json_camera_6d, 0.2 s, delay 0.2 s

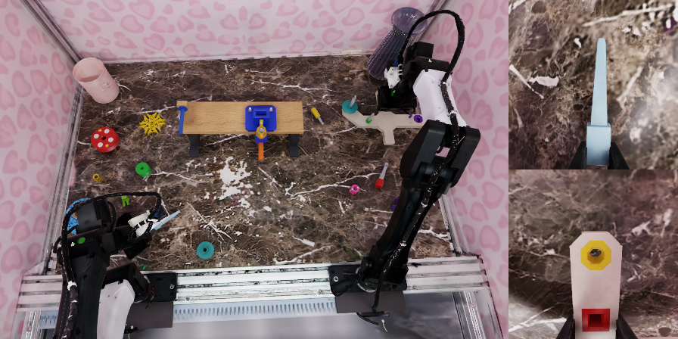R 409 -193 949, 1 14 99, 100 0 -1, 32. L -284 164 831, 29 0 96, 56 81 -17, 17. Camera 879, 0 -34 -94
{"right": {"position": [0.409, -0.193, 0.949], "rotation": [-0.001, -0.989, 0.145, 1.000, -0.002, -0.008], "gripper": 0.032}, "left": {"position": [-0.284, 0.164, 0.831], "rotation": [0.771, -0.591, -0.238, 0.565, 0.807, -0.174], "gripper": 0.017}}

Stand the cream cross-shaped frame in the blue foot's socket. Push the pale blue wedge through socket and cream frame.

{"right": {"position": [0.382, -0.228, 0.860], "rotation": [-0.006, -0.986, -0.166, 1.000, -0.004, -0.008], "gripper": 0.018}, "left": {"position": [-0.266, 0.125, 0.815], "rotation": [0.813, -0.398, -0.424, 0.444, 0.896, 0.010], "gripper": 0.001}}
